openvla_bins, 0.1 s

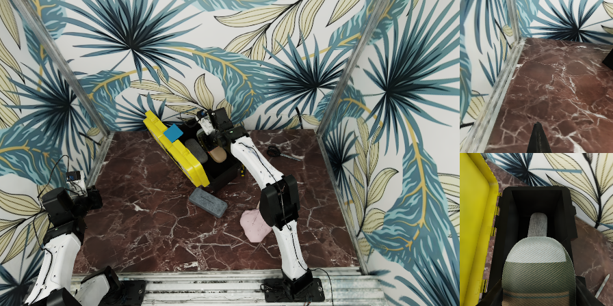R -96 -59 926, -48 -3 88, 76 -52 40, 57. L -500 131 829, -16 -40 90, 98 -14 11, 0. Camera 925, 0 -60 -80

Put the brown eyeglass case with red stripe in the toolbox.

126 132 139 124 131 126 125 128 128 128 128 128 128 0
